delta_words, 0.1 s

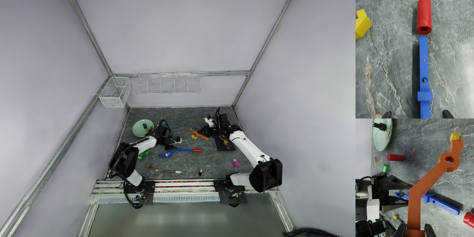R 151 686 415, -73 62 28, 66 74 9, 18. L -19 816 373, 73 68 3, -1 6 -100, 41. Camera 889, -1 78 62, 100 1 0

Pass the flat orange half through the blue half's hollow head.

R right 4 near 7 tipright 1 close 18 L left 4 down 13 near 9 tipnear 3 tipleft 2 open 1
